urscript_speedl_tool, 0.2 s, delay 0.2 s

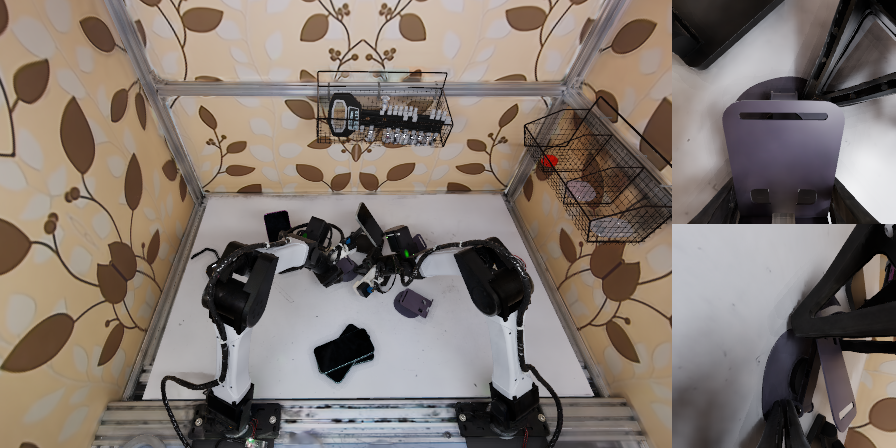R 66 871 565, -75 61 25, -50 -77 40, 0. L -6 865 553, 40 88 25, 52 1 -85, 58. Camera 885, 0 76 65, 100 0 0

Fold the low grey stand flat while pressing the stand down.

speedl(in_tool([-0.002, 0.002, -0.001, -0.02, -0.01, -0.01]), a=5) # right
rq_move(255) # right
speedl(in_tool([0.021, -0.027, 0.013, -0.15, -0.55, 0.30]), a=5) # left
rq_move(211) # left
